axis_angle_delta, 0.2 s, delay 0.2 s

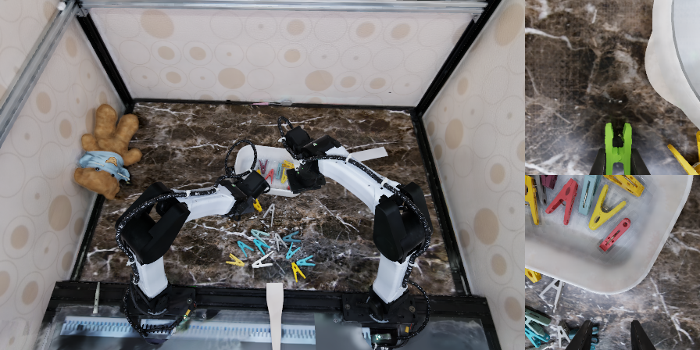R 324 -90 113, 14 5 -99, 25 -97 -1, 35. L 302 114 22, 41 13 -90, 24 -97 -3, 17. Camera -126 17 961, 50 1 -87, 3 -100 0

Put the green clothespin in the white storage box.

right position: -9.1 -1.8 -1.0; rotation: -0.13 -0.01 0.99 42.4; gripper: 4.4
left position: -0.1 -0.1 9.2; rotation: -0.49 0.87 -0.10 4.2; gripper: 0.0
